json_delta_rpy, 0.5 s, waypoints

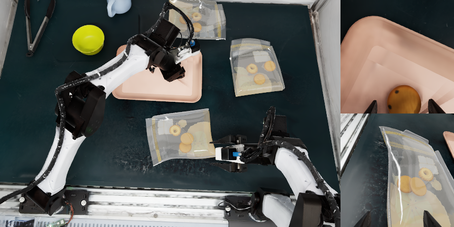R 151 -168 73, 8 87 -48, 98 3 21, 56. L 452 -53 28, 20 -43 -88, -90 -43 1, 55. Camera -23 -38 918, 33 1 -94, 3 -100 0

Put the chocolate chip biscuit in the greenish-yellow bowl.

{"right": {"position": {"x": -0.3, "y": 0.1, "z": -0.5}, "rotation": {"roll": 0.0, "pitch": 0.1, "yaw": -0.1}}, "left": {"position": {"x": -2.8, "y": 1.9, "z": -15.9}, "rotation": {"roll": -0.1, "pitch": -0.1, "yaw": -0.3}}}
